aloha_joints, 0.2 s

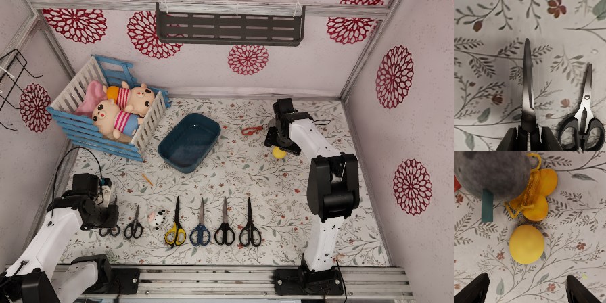R joints 9 116 90 -49 9 28, 444 -259 86, 30 -11 -95, -34 -94 0, 79. L joints 7 61 29 -47 3 5, 180 318 44, 21 -4 -98, 2 -100 4, 23. Camera -107 -39 918, 53 -2 -85, 0 -100 2
[0.126, 1.059, 0.513, -0.814, 0.045, 0.082, 0.24, 0.159, 2.016, 1.571, -0.850, 0.151, 0.484, 0.84]

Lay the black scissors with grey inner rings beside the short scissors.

[0.161, 1.030, 0.455, -0.768, 0.063, 0.149, 0.00, 0.159, 2.016, 1.571, -0.850, 0.151, 0.484, 0.85]
